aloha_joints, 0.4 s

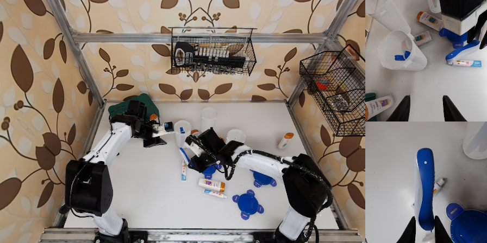R joints 43 102 68 -24 -17 6, 284 28 87, 17 56 -81, 70 -65 -30, 25. L joints -10 96 78 -48 33 72, 367 152 167, 25 -60 -76, -97 -10 -24, 42. Camera -119 61 887, 63 1 -78, 0 -100 -1
[-0.173, 1.668, 1.361, -0.835, 0.583, 1.264, 0.45, 0.746, 1.778, 1.182, -0.416, -0.293, 0.101, 0.26]

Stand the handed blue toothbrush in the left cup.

[-0.168, 1.781, 1.629, -1.271, 0.843, 1.506, 0.44, 0.680, 1.713, 1.059, -0.135, -0.485, -0.188, 0.19]
